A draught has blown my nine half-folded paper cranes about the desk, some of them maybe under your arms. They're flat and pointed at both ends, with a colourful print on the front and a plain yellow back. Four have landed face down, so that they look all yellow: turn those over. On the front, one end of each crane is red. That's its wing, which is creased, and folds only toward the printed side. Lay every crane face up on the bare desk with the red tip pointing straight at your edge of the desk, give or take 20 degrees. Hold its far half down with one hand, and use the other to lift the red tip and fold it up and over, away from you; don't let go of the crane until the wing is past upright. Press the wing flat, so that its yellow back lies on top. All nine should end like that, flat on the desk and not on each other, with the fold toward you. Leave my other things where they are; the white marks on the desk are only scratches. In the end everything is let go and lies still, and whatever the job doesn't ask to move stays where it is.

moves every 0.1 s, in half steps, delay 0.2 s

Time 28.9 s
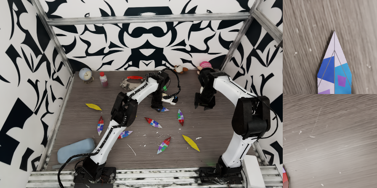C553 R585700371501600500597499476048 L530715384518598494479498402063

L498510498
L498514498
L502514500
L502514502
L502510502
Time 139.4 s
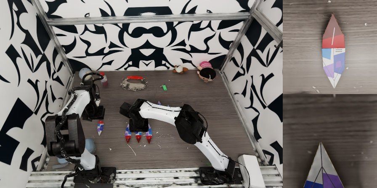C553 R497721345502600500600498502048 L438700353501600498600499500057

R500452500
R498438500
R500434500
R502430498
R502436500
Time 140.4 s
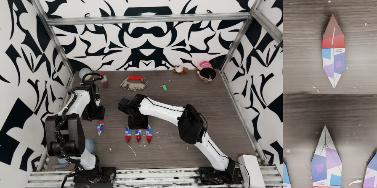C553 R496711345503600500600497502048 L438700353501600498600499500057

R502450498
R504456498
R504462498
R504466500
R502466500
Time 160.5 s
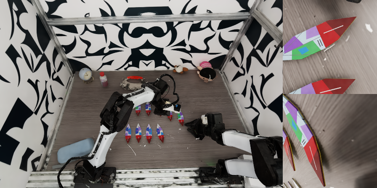C553 R566715350447569549547572449034 L543710367555582486462509408002

R492484510512496507500 L536484544487464473500
R492486508512496505500 L532484538489470475500
R494488506510498504500 L528482535491474478500
R496490506508498502500 L524486535491476480500
R496490506506498502500 L520486533493478482500
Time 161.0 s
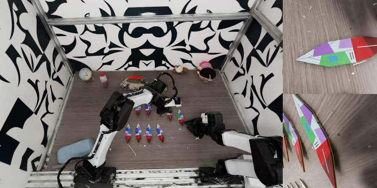C553 R565714352445566552546575453034 L547711373567574493486503401002

R498492506 L519490531495480482500
R498494504 L519492529495482482500
L517490525499486484500
L515486523501490486500
L511484519503494488500
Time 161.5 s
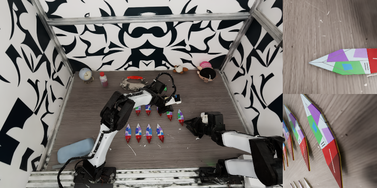C553 R565713352444564553545577455034 L549712376571570496497498400002

L511482517502496490500
L509484516502498490500
L507484514502498492500
L507486514504498492500
L506488510504498494500
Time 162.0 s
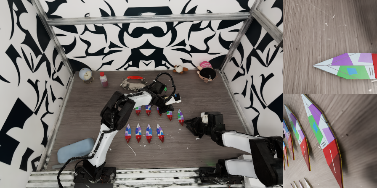C553 R565712353444563553545577455034 L550711377573568498499497400002

L506492506
L502496502
hold
hold
hold
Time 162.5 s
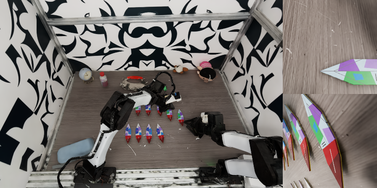C553 R565712353444563553545577455034 L551710379575566500500499400002

R500506500 L526504501
R500510502 L552508502
R498516504 L564514505
R498520504 L566516503
R496518506 L542524502
R496516506 L524530509
R496512502 L511522513504496502500
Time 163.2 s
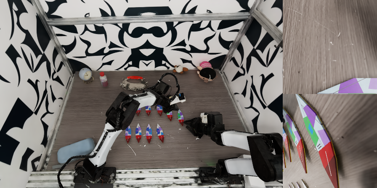C553 R564714353444564553545577455034 L559714378576565497499497400002

R498512500 L507510514506496502500
R500510498 L507500514506496502500
R500512496 L507494514508496500500
R502516494 L507494514508498500500
R502516492 L507496514508498502500
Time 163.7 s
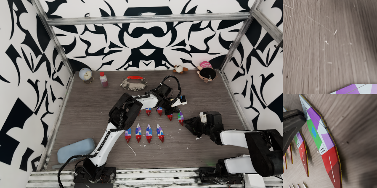C553 R564714354444563554545578457034 L560718378575566496499496400002

R498516492 L505504512506498502500
R492510496 L504514508
R486506501 L498520502
R486504505 L496522498
R484504505 L494516496
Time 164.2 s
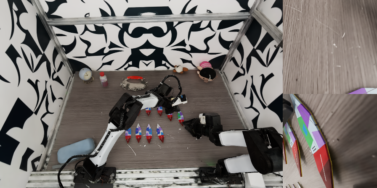C553 R563717353444564553546577455034 L561718380575566499500498400002

R484502509 L492514494
R483500511 L492516490
R485500513 L491518488
R485500517 L490516490
R485500519 L490514490
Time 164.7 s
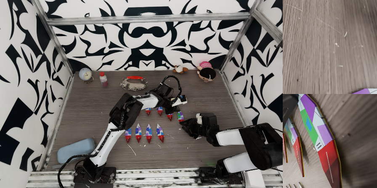C553 R559717354444563553546578456034 L561718380576565500500499400002

R491492522 L490514490
R497484522 L490514490
R499480520 L490514490
R499480516 L490514490
R501480516 L488514489496500506500
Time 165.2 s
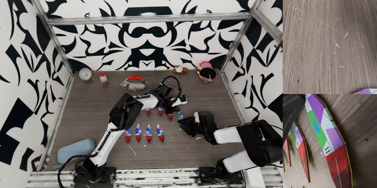C553 R557716356444564553546577456034 L561718380576564500500500400002

R503478516 L488514491496500506500
R503476518 L488514491496498506500
R503472520 L488514491496500506500
R503476516 L488514491496500506500
R503482514 L488514491496498508500
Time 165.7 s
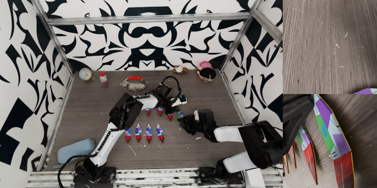C553 R556714358444564553546577455034 L561718380577564501500501400002

R504486510 L490514490496500508500
R502486508 L488514489496500508500
R502486510 L488514491496498508500
R502486510 L488514491496498506500
R502486508 L488514491496498506500
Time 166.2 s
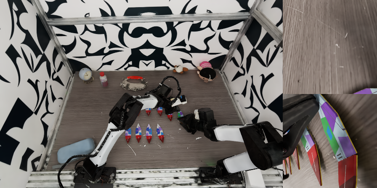C553 R557714358445565553546576454034 L561718380577564501500501400002

R500490504 L490512494496500506500
R500496500 L492512494496500506500
L496508494
L496508496
L496508496
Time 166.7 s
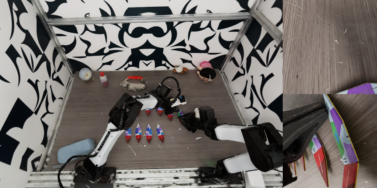C553 R557712360445564554546577455034 L560719380576565501501501400002

L496506496
L496506498
R498510494 L496490498
R499518488 L498476496
R499518488 L498474496
R499522486 L500466500
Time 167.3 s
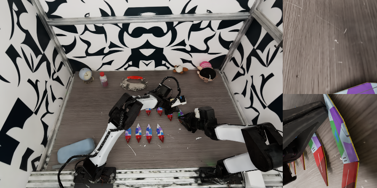C553 R557712360444564553546577456034 L559719379575566500501500400002

R501520486 L506458504
R499518486 L508450506
R499516488 L512444511504502494500
R499516488 L515438513506502492500
R498516490 L517438515509502488500
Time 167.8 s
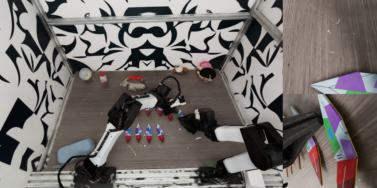C553 R557713358444564553546577456034 L557719378572569498501495400002

R499516488 L525442519511502486500
R499518488 L529446523513502487500
R498516490 L533448526513502485500
R498516490 L533448528513502485500
R498514492 L535448526513502483500
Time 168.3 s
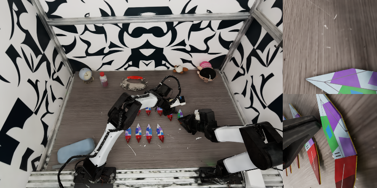C553 R557714358444563554546577456034 L556719377570571496502493400002

R500514490 L535448528513502483500
R500514490 L535450526513502483500
R500514490 L535450526515502483500
R500512494 L535450526515502483500
R500506498 L533454524513502483500
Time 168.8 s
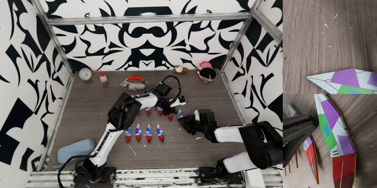C553 R557715357444563553546577456034 L556718377570572496502493400002

L525466517511502486500
L516480507504502490500
L508490500500502494500
L504496496
L502498496
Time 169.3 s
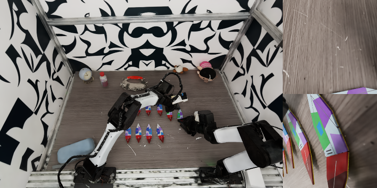C553 R557716357445564554545577455034 L560713381574567501502500400002

hold
hold
hold
hold
hold
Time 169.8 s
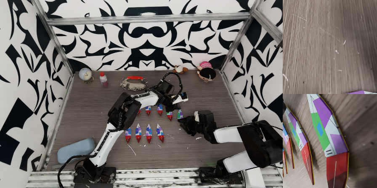C553 R557716357445564554545577455034 L561712380575566500501499400002

L506512498500506500500
L512524497500512500500
L512530495500512502500
L504538490498510504500
L497532488498506506500
L494522492500504504500
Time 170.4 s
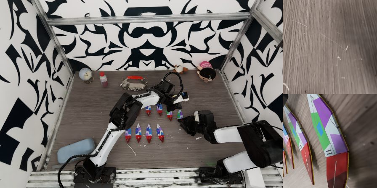C553 R557716357445564554545577455034 L563714381576565498498499400002

L494514494
L494514494
L494514494
L494516494
L494524494
L494530494
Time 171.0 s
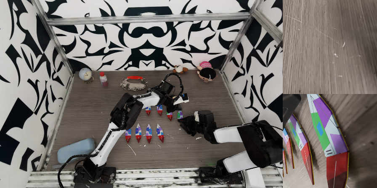C553 R557716357445564554545577455034 L563715381576565497497499400002

R500500502500512500500 L492534494
R498502506500524500500 L492534492
R498498510500524500500 L492526492
R501490518504520502500 L492518494
R505492518504514502500 L492516494
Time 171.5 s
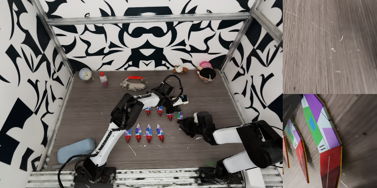C553 R556717355447565554545576453034 L562718380575566496496499400002

R503490516504510502500 L490516494
R499490514504506502500 L490516494
R497490514504506500500 L488516493
R499484518506504500500 L488516493496500506500
R499478522506504500500 L488516493496500506500
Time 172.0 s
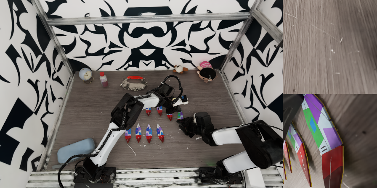C553 R555717356450565557542576450034 L563718380576564496495500400002

R501476522506504502500 L488516493496498506500
R503472526506504502500 L488514493496498506500
R503470528504504502500 L488514493496498506500
R503470528 L488514493496498506500
R507468530 L488514493496498508500
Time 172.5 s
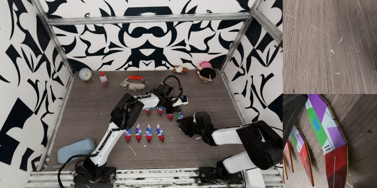C553 R555716357450565557542576450034 L563718380577564496495501400002

R507474524 L488514493494498508500
R505478520 L488514493494498508500
R501482516 L488514493494498508500
R501482516 L488514493494498508500
R499482514506500500500 L488514493494498508500
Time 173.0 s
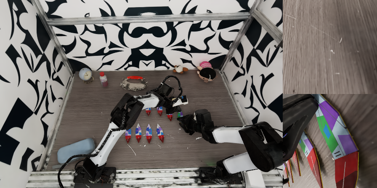C553 R556714358451566557541575449034 L563718380577564497495501400002

R500486510 L490514494494498508500
R498492506 L490514494494498508500
R500498504 L490514496496498508500
L490512496496498506500
L490512496496498506500
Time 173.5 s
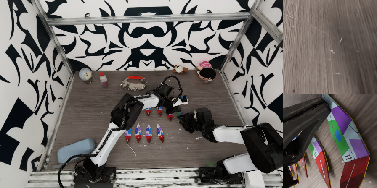C553 R556712360450564558541577451034 L563718380577564497495501400002

L490514496496498508500
L490514494494498508500
R502496510 L490514494494498508500
R503492518 L490514496496498508500
R505494528 L490512496496498506500
R505504530 L490512496496498506500
R505520528 L490512496496498508500
R505526526494498500500 L490514494494498508500
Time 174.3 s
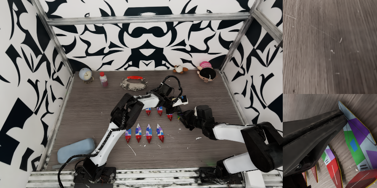C553 R556709365451562561540578452034 L563718380577564496495501400002

R507534522 L490514494494498508500
R507534522 L490514496496498508500
R505536514 L492512496496498506500
R504538504 L492512496496498506500
R502536496 L492512496496498506500
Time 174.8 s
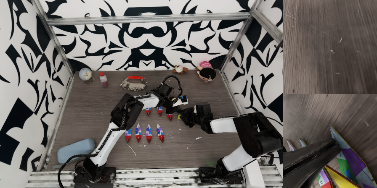C553 R558715370452565558541576449034 L563718380577564496495501400002

R505544486 L492512496496498506500
R509546478 L492512496496498506500
R509550474492500496500 L492512496496498506500
R511552472488502493500 L502484502496498506500
R511554470486502493500 L512456511496498506500
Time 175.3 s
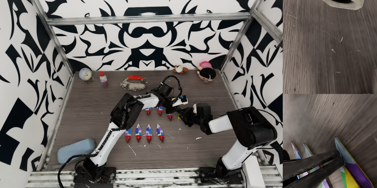C553 R557716373447558562539581456034 L562718380577564497495501400002

R513556471484504491500 L521436517
R513552469482504491500 L521410517
R513548469480504491500 L519394519504502492500
R514548467480504491500 L513406515506502492500
R511526474480504491500 L489406520511500488500
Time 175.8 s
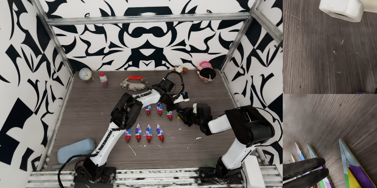C553 R557716373446556563538583459034 L562712380572569493496494400002

R509504482480504491500 L467398526513500487500
R511482478480506491500 L445402529517498483500
R511460478484504493500 L430402539519498481500
R511450476488504495500 L430410541519498479500
R501464470486500495500 L440426539521500477500
